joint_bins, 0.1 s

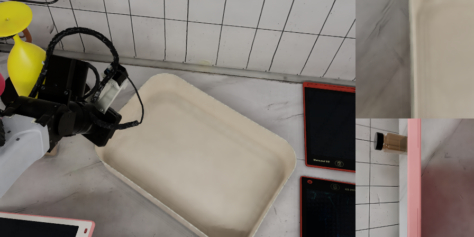R joints 71 113 71 16 15 82, 219 210 129, 52 73 -44, -2 -50 -87, 5. L joints -7 126 100 -31 12 18, 540 205 76, 49 -29 -82, -49 -87 1, 3. Camera 160 24 766, 50 6 -86, 13 -99 1

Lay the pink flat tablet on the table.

128 130 132 123 129 128 99 128 128 128 128 126 129 50
